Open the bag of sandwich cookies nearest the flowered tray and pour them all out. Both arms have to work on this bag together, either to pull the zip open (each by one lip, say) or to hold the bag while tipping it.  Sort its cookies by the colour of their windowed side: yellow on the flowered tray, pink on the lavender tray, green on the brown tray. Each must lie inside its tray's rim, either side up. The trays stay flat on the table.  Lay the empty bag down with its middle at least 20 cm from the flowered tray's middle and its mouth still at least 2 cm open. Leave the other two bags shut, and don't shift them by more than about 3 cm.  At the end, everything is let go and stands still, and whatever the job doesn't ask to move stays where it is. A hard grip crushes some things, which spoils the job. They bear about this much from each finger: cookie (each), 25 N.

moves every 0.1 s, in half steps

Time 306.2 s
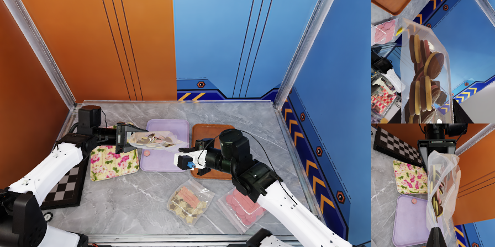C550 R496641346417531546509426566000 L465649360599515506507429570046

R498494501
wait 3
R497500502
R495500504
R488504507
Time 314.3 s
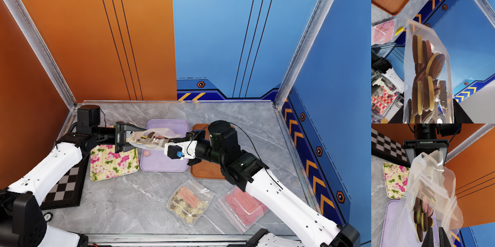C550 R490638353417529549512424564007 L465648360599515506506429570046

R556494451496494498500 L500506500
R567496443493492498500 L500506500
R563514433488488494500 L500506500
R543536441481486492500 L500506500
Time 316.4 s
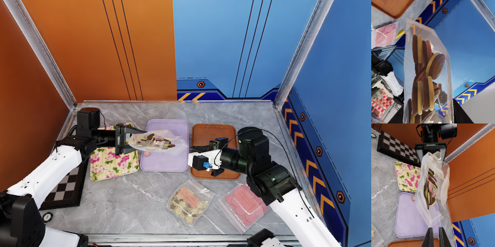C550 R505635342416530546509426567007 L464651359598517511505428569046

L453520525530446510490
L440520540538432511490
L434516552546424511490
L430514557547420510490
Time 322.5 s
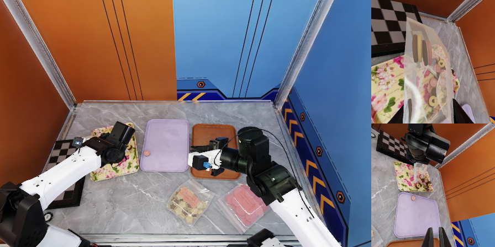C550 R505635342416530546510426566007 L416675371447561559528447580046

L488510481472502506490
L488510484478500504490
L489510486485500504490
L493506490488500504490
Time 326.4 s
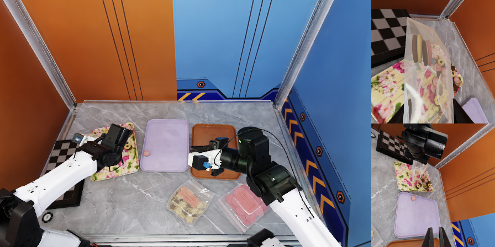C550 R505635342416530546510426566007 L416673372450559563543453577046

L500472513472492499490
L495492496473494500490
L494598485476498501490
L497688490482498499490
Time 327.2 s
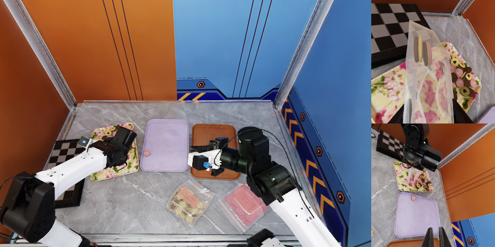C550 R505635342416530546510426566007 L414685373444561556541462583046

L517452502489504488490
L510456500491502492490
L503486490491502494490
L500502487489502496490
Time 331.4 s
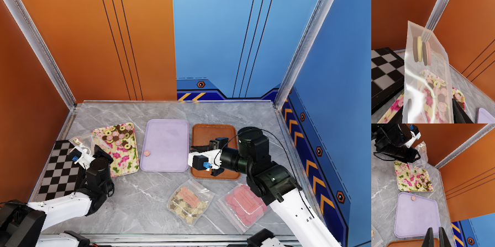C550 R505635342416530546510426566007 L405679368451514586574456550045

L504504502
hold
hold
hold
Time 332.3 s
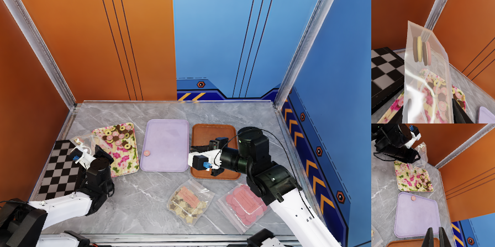C550 R505635342416530546510426566007 L405680368451515586575457550045

hold
hold
L498462501500500500509
L500424503
L500386503
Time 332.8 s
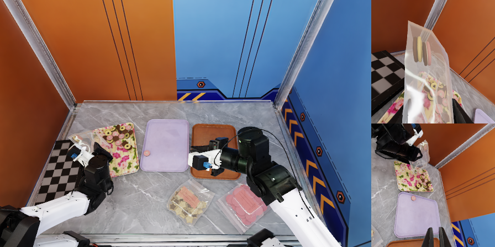C550 R505635342416530546510426566007 L406672369452512587574454548046

L498378501
L498426497489500506500
L496470495482500509500
L496508495479500508500
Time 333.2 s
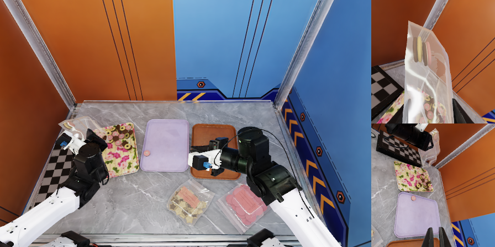C550 R505635342416530546510426566007 L406656369452510587574452547046

L496512495483500508500
L498650497491500504500
L499784498
L495764494
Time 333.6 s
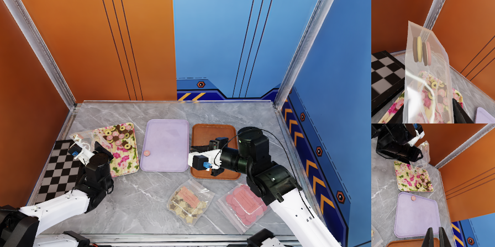C550 R505635342416530546510426566007 L405681369449515585574458552047

L495638494508500497500
L500500500500500500509
L500500500500500500500
L500490500489500506500
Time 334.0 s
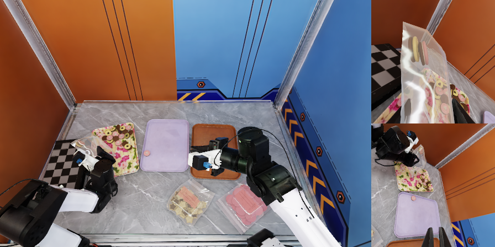C550 R505635342416530546510426566007 L405685370448512585572454551048

L500506497491500504500
L499516498488500504500
L500512500491500504500
L500510500492500503500
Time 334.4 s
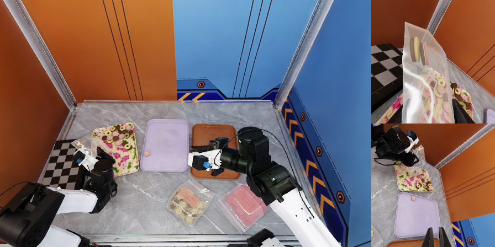C550 R505635342416530546510426566007 L404686370448514584573456552048

hold
hold
hold
L500504497
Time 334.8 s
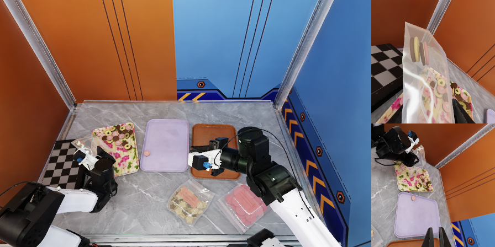C550 R505635342416530546510426566007 L405685370448514584573457553048

L500504497
L499504498498500501490
L499504498
hold
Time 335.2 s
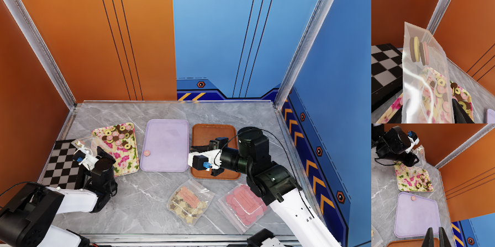C550 R505635342416530546510426566007 L405685370448514584573457553047

L499504498
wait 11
R495506506496506501493 L502492499
R490512513488510501493 L504480499
R480526527478522504500 L508456501
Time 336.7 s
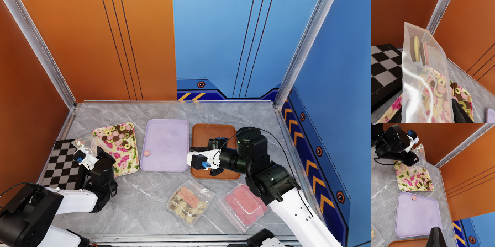C550 R504636343417532547511428568000 L405685370448515584574458553046

R473536540468534507500 L512434503
R469540548464544509500 L522418509506504491490
R469542553463552510500 L528414511511506482490
R471540551464560515500 L542432513519516461490
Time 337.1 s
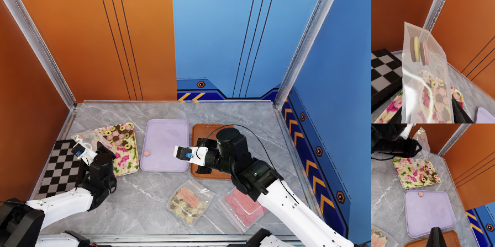C550 R498645347425541553523442578000 L408676370451516586575457551046

R471538549466564515500 L560450517525528444490
R472534543472566519500 L573458521532536429490
R474530542476568521500 L583454525538542417490
R473522535482572526500 L586448526543544413490
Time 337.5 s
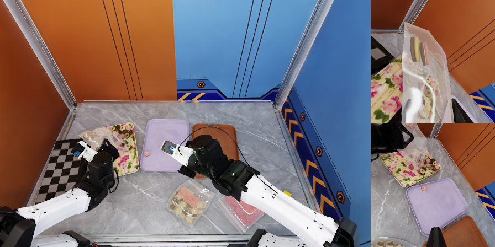C550 R491654350439549563545456578000 L417675373470520593566434536046

R474518529485574531500 L588442524544544412490
R476510521493574535500 L588442522540546413490
R478506517497572537500 L588446522534548415490
R480500507503570540500 L595458524518556417490
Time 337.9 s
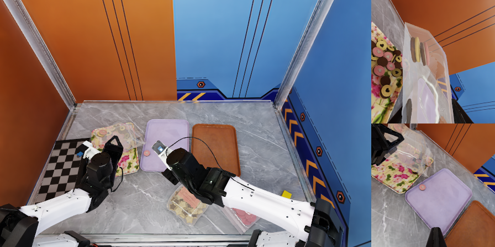C550 R484661350455548575570467563000 L428674376495516599544412516046

R481496502507568542500 L603466525506564421490
R484490492513566545500 L606472526494570425490
R485488484517564547500 L613468528488574427490
R488482477523562551500 L615460527488576430490
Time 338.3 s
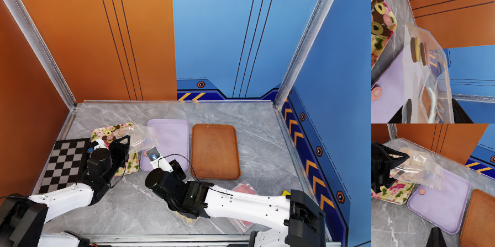C550 R479664345469540586588477542000 L441679380529522593519403517046

R490478470525560554500 L614462523485578434490
R498474477523550548500 L604462515487572440490
R504470482521542542500 L594454512493564443490
R509464496518530531500 L572438506501548454490
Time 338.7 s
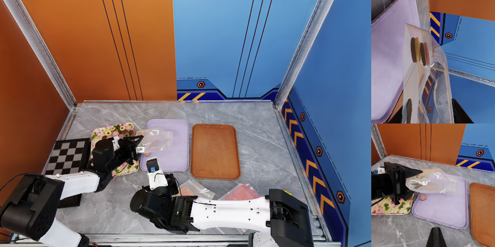C550 R477666340480529594597490524000 L455685383561525575502405530046

R508466501514522522500 L549430506508534464490
R505470504511514514500 L528426504514520475490
R502478503507510510500 L516428508516510481490
R501480502506508508500 L508436511516506485490
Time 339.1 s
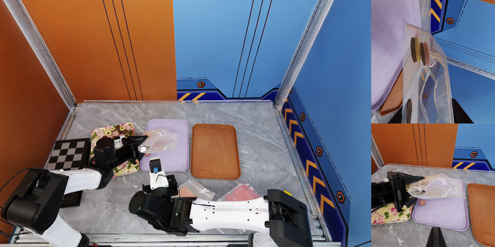C550 R478664340483525595598496518000 L459684382570522568497406533046

R500482500506508505500 L505438514515504486490
R498484501505506504500 L505438514518502487490
R499490498 L504446512514500489490
L503462508512500493490
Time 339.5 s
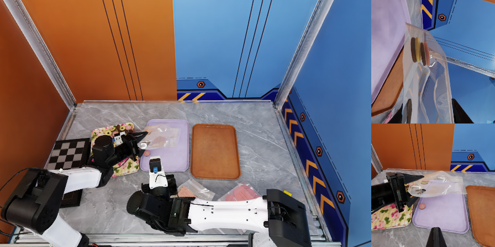C550 R478662340486522596599498515000 L459679383571515569493404528046

L501478504506500495490
L500488500
L498496501
hold
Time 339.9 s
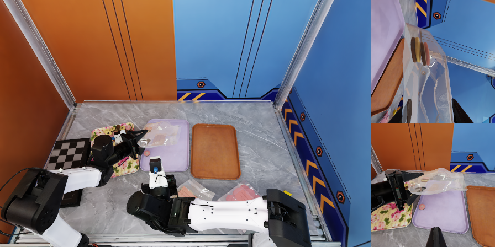C550 R478661340486522597599498515000 L460676384572512569491404526046

hold
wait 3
L500502500498500501509
hold
hold
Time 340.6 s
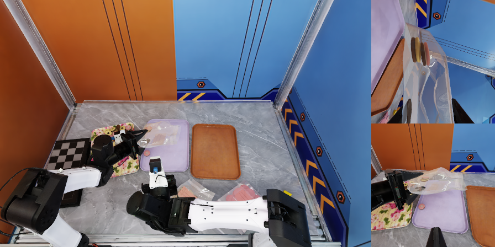C550 R478661340486522597599497515000 L460676384572512569491404526046

hold
hold
hold
R500512507494500502500
R501522512488500504500
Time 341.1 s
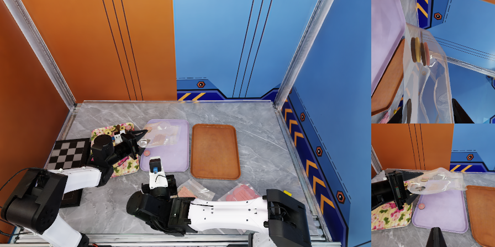C550 R477662340486523596599497515000 L460677384571513569491404527046

R501520512490500503500
R502516509492500503500
R482546640
R463580772
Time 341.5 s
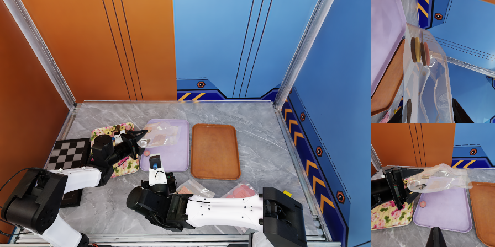C550 R477667350488527595599498513000 L460677384571513569491404527047

R466570747
R462528633504486505500
R457452455508474514500 L510496490502506499509
R468416367510478517500 L519494486502510499500
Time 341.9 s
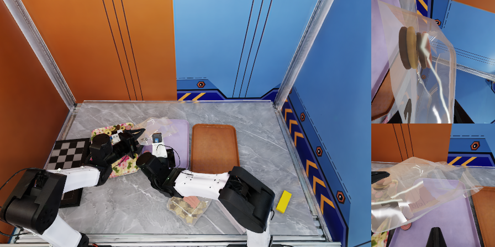C550 R475678370490531595599495512000 L458677385570513570491404527047

R497418365509488516500 L514498489502506499500
R525438399506500511500
R535476459502508503500 L492500503
R538508491499512496500 L492502503
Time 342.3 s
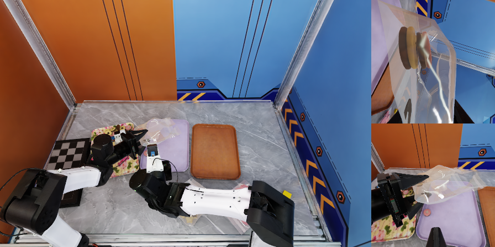C550 R472667354482526595598501518000 L460676384572512568492404526047

R532514499499508496500 L492502503
R526508501500506497500 L492504503
R523504501 L494506502
R521502502 L496506501
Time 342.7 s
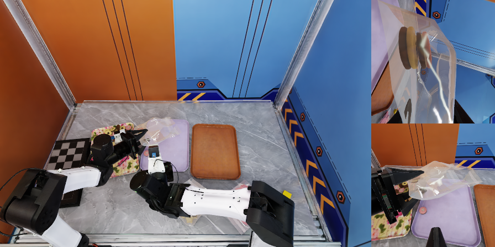C550 R474669354484528595599499517000 L460676384572512568492404525047

R518498501 L496506501
R511492502 L497506500
R506490501
R500494500
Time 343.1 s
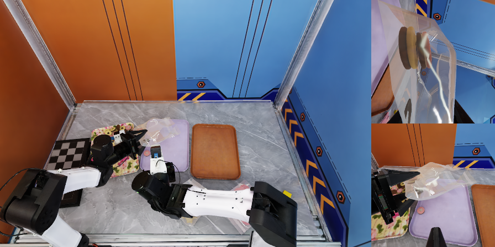C550 R476668353485527595599499516000 L459676384571512569492404526047

hold
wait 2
R502506509494500505500 L502500499501500502500
R503512518486500511500 L502500499502498503500
R511522532470500520500 L503502498505492506500
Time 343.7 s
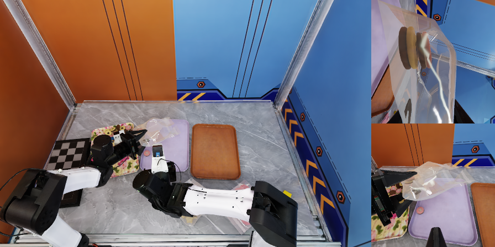C550 R477669355486529595599502514000 L459676384570513570492404526047

R513530540457500529500 L508502497507490510500
R515534541443502540500 L511502494510486513500
R518540534434506549500 L508502497512484516500
R524550519425510553500 L504504499510482517500
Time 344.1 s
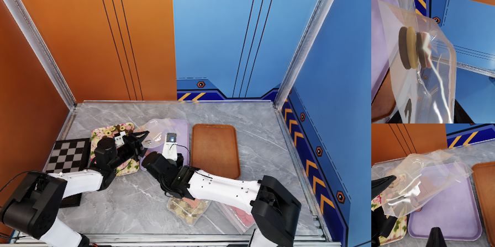C550 R483674363485549586597522504000 L461677382566513574495403522047

R529558506419516555500 L501504502512482519500
R531560492418520554500 L501506502512482519500
R530556480418524554500 L500510500512480519500
R529552469419528552500 L502510499510480517500
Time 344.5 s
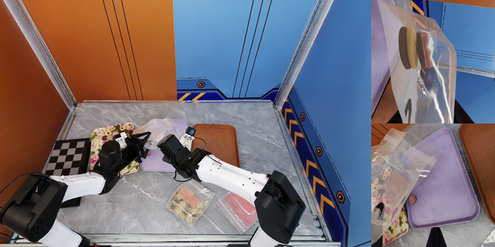C550 R491683366481573566587543478000 L463677381559514579501401517047

R528548464418532551500 L502504499510480517500
R526540458420536550500 L500498503511484514500
R524532455421540548500 L495496504510486513500
R513526458434532539500 L494498505507490510500
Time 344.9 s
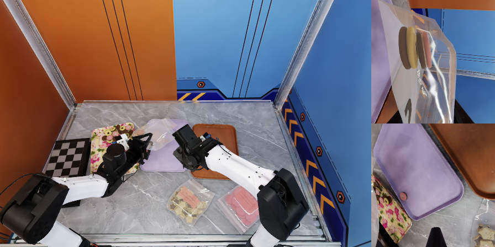C550 R498688362474587543568548444000 L463678381553515584506401514047

R504520462448524531500 L495498504505494506500
R493510470466512521500 L497500502504496505500
R488504481478504514500
R490502487486500508500
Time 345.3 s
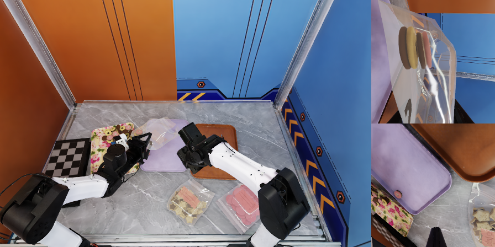C550 R498690359469590532558544432000 L462678381551515585508401512047

R492500493491498504500
R492500496492498503500
R493500498494498502500
R494502499494498502500
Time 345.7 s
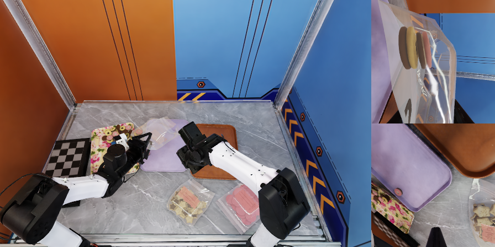C550 R498689358468590530557544431000 L462677381550514585508401512047

R497506500
R499510498
R500506497
hold
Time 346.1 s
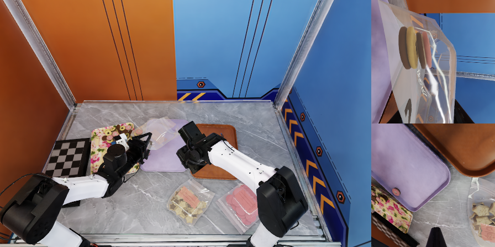C550 R497690358467590528557542430000 L463677381550514585508401512047

hold
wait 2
R498494501492524509500
R497488502482550516500
R497488502484546515500
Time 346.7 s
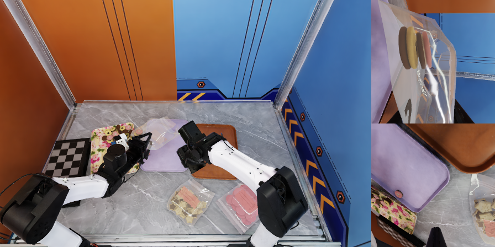C550 R497689358467590528548542423000 L463677381550514585508401512047

R498492501488532511500
R384484586494518505500 L545508467
R386486585494510502500 L545508467
R405490570500506503500 L534506475
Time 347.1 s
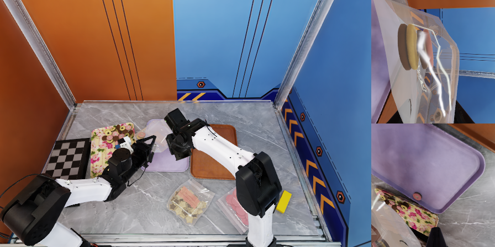C550 R485687370469591527539538416000 L466678378549514586510401511047

R477500502 L510502493
R492482496504504505500 L514500492498506497500
R490480497506502505500 L512500493498506497500
R489480498506502505500 L512500493498506497500
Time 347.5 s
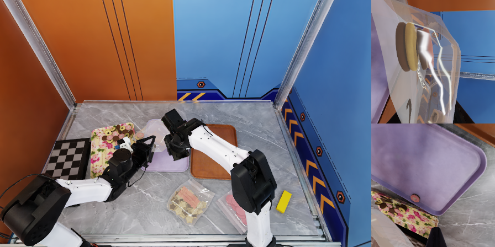C550 R484689370470592526538536415000 L466678378548514587509401511047

R492480499506500505500 L512500493499506498500
R490482500506500505500 L511500494499506498500
R491486502505500504500 L511502494499506498500
R492492503 L511504494
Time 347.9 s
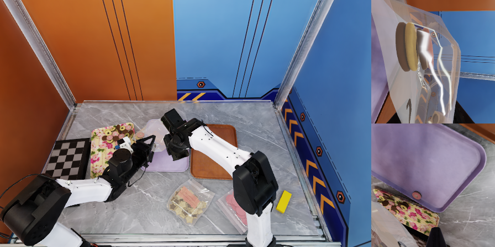C550 R484687369469591527537538415000 L467678378548513587508401511047

R494498505 L508504494
R495498506 L508506494
R496498505 L508506494
R495498506 L508504494
R496498505 L506504495
R495498506 L506504495
R495498506 L506504495
R495498506 L506504495
R495498506 L506504495
R495498506 L505504496
R495498506 L505504496
R494498505 L505504496
R495498506 L505504496
R494498505 L505504496
R494498505 L505504496
R495498506 L505504496
R495498506 L503504498
R495498506 L503504498
R496498505 L503504498
R496498505 L503504498
R496498505 L503504498
R496498505 L503504498
R496498505 L503504498
R614514415 L460496530
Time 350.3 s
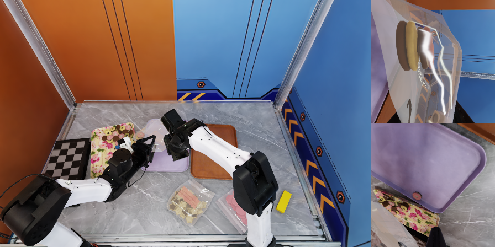C550 R484687368468591528537539416000 L467678378550514585508401511047

R731532328 L415490563
R718526333 L418486564
R638502405495500494500 L421476564508480501500
R536510468490492490500 L452476546511478504500
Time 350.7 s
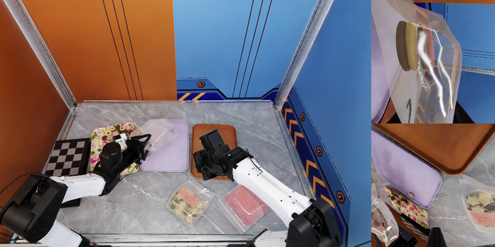C550 R508684353461583540531553421000 L463679380560517578508402516047

R525550464476492481500 L460478540511478504500
R537554453471496477500 L450476547511470504500
R540548450472498479500 L447474549512468503500
R540548450472500479500 L449478545512468503500
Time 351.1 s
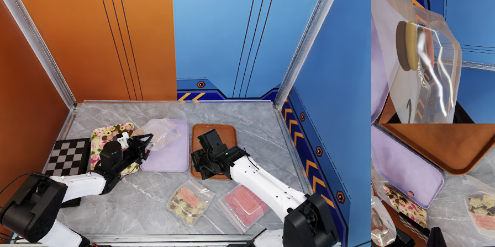C550 R507685353460583538533552421000 L464678381562516577508401514047

R537544450473500480500 L451486539508470504500
R534540452474500482500 L458490531507472502500
R531536457478502484500 L469488523506478501500
R527530463479502486500 L478492517506482501500
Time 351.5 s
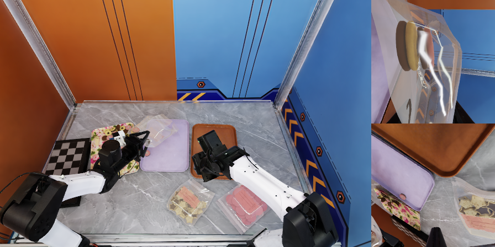C550 R509688350463587533536546419000 L460677384555515582509401513047

R523524471484502489500 L483494510503488500500
R519516478488502491500 L489496508503492500500
R512510486494502495500 L494498505
R507504492 L498500501
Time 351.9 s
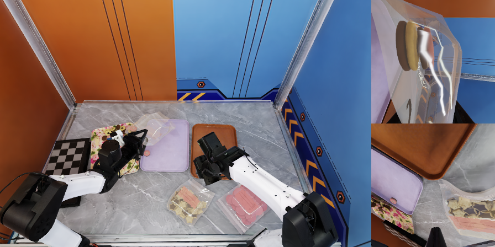C550 R511690347467590528538540416000 L458676385551514585508401511047

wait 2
R500496503
R498496501
R497496502
R498496501
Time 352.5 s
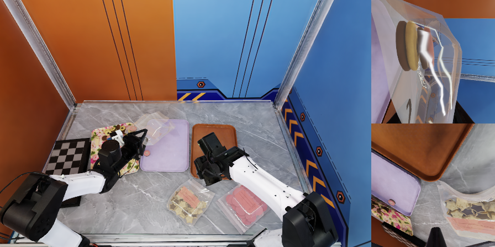C550 R512691347468591528538539416000 L458676385551514585508401511047

R500496503
R500496503
R497496502
R497496502
R497496502 L500500500500500500490
R500496503 L500500500
R500496503
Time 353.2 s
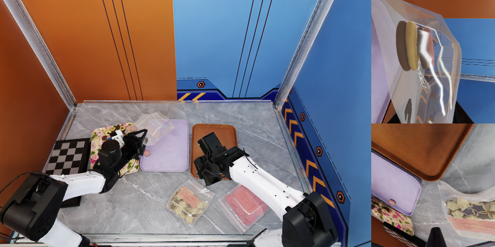C550 R512690347468590528537540416000 L458677385551514585508401511046

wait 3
R496494505500498500540 L502500499506502511490
R493488510501496502540 L504498499511502522490
R482468526505488504540 L509494498527504547490
R471450541509482506540 L515492496541506569490
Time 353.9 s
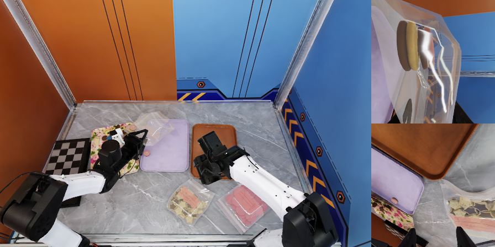C550 R511688349466589530538542418055 L458676385551514585521402504045

R464438552513478508534 L516488498555506591490
R464444549512476506515 L522484499564506607490
R466448545511474504500 L518482501568506612490
R465446546511472504500 L517482502569504613490
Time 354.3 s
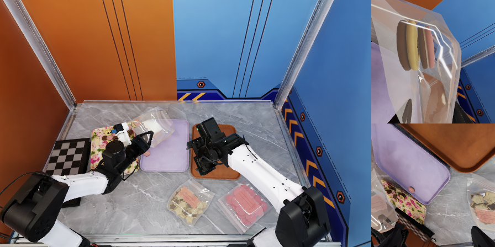C550 R506677358459585535543551426079 L461674385550513586562426475045

R467446547512472503500 L514484502568504612490
R468446544512472503500 L516484501570504610490
R469448543512472503500 L516482501570504610490
R469448543514472502500 L517478502570506610490
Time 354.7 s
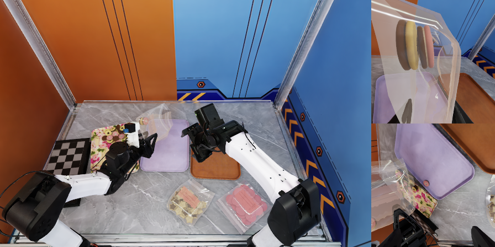C550 R501667366453580538549559436079 L464673384548511587587479455045

R471448544515472504500 L517476502570506610490
R472450543517472502500 L518476501571506609490
R473446545517470502500 L520480500571506609490
R472444546520468503500 L522482499568506609490
